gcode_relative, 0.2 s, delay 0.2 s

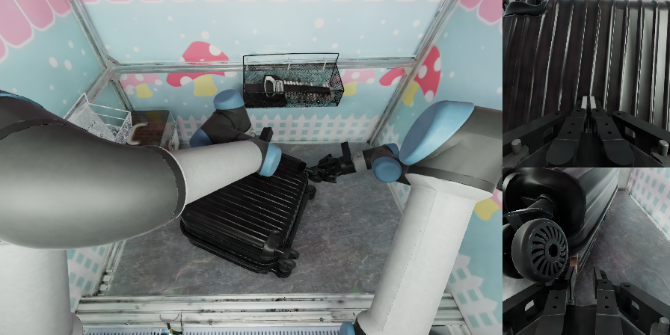R 666 -216 114, 10 86 -49, 99 -10 3, 22. L 587 19 231, -10 -29 -95, -94 34 -1, 1. Camera 82 46 880, 63 -1 -78, -2 -100 -1

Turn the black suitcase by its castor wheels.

T1 G91 G1 X-0.2 Y0.1 Z0.4 A0.0 B0.0 C0.0 S22.4
T2 G91 G1 X0.0 Y0.0 Z0.0 A0.0 B0.0 C0.0 S0.0
